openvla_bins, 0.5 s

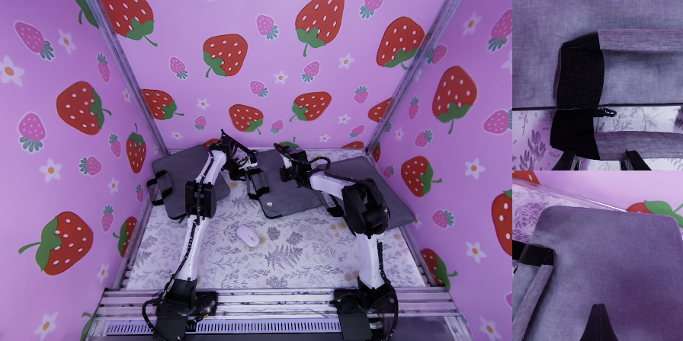R 131 -4 1021, -31 -13 94, 92 -31 26, 0. L -61 31 1074, 49 47 73, 25 73 -64, 34. Camera 879, -1 -64 -77

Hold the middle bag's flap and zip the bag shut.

128 139 141 128 128 128 0 128 127 127 129 129 128 91
